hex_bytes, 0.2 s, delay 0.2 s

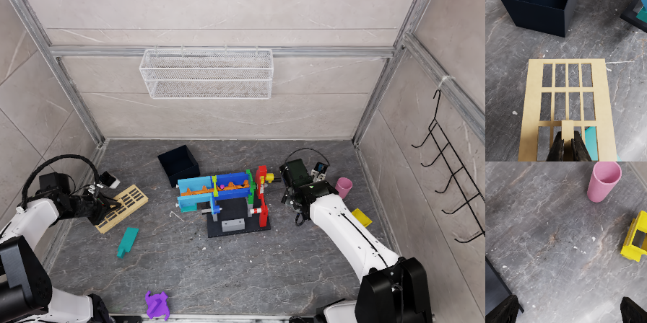R 204 707 435, 33 81 48, 85 -3 -52, 89. L -408 747 450, 46 73 51, 74 1 -67, 9. Camera 873, 0 76 65, 100 0 0

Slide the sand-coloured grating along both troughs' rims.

7F88EB8C079284C8B00AF88584581E74D7FA8B2FFF
